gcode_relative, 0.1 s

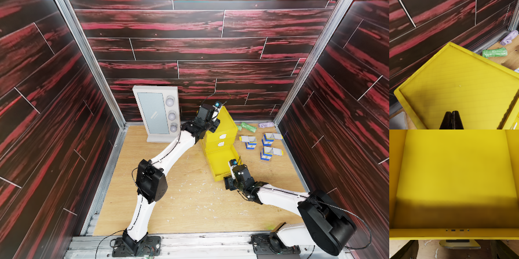R 300 -154 46, 63 17 -76, 26 -97 -1, 72. L 522 -52 286, 78 -41 -47, -55 -82 -19, 0. Camera -76 60 882, 66 -2 -75, -2 -100 1

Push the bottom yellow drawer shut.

T1 G91 G1 X0.0 Y0.0 Z0.0 A0.0 B0.0 C0.0 S72.5
T2 G91 G1 X-0.3 Y-0.7 Z-5.6 A-1.0 B0.5 C0.1 S0.0
